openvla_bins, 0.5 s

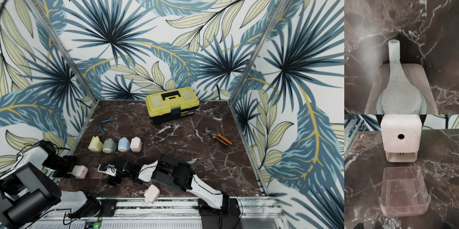R -364 329 724, -93 21 31, 3 -78 62, 76. L -514 302 696, 10 62 78, 3 -78 62, 53. Camera 801, 1 -62 -78

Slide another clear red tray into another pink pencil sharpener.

114 130 134 127 120 115 210 128 128 128 129 128 128 35
